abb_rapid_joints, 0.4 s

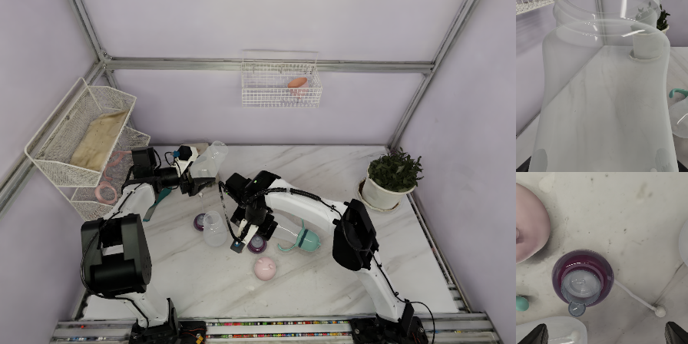R joints 53 131 120 -73 0 -98, 278 72 85, 4 7 -100, 48 87 8, 85. L joints 10 95 63 -4 71 42, 407 214 233, 41 -89 -19, -91 -39 -15, 78. Camera -143 82 870, 65 -3 -76, -2 -100 2
T_ROB_R: MoveAbsJ [52.7,131.1,119.6,-73.3,-0.2,-97.7], vmax, fine, tool0;
T_ROB_R: g_MoveTo 85.4;
T_ROB_L: MoveAbsJ [9.7,94.7,63.5,-4.1,71.5,42.2], vmax, fine, tool0;
T_ROB_L: g_MoveTo 77.9;

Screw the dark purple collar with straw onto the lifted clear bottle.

T_ROB_R: MoveAbsJ [52.9,132.0,119.0,-76.9,0.3,-98.0], vmax, fine, tool0;
T_ROB_R: g_MoveTo 86.5;
T_ROB_L: MoveAbsJ [9.7,94.7,63.5,-4.0,71.5,42.2], vmax, fine, tool0;
T_ROB_L: g_MoveTo 37.2;
